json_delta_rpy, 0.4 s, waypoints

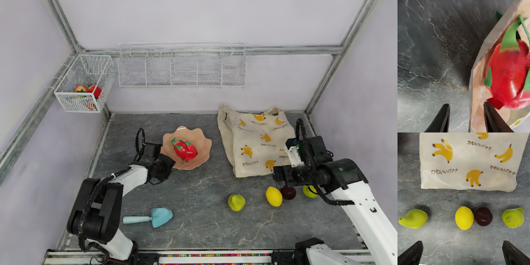R 236 -254 221, 45 6 -89, 13 -99 0, 96. L 370 181 57, 50 -36 -79, 66 -43 62, 41. Camera -112 57 891, 63 0 -78, -1 -100 -1

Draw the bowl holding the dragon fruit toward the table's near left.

{"right": {"position": {"x": -0.6, "y": 0.0, "z": 0.0}, "rotation": {"roll": 0.0, "pitch": 0.0, "yaw": 0.4}, "grip": 1.00}, "left": {"position": {"x": 4.1, "y": 2.9, "z": 1.8}, "rotation": {"roll": 0.5, "pitch": -0.8, "yaw": 0.2}, "grip": 0.00}}
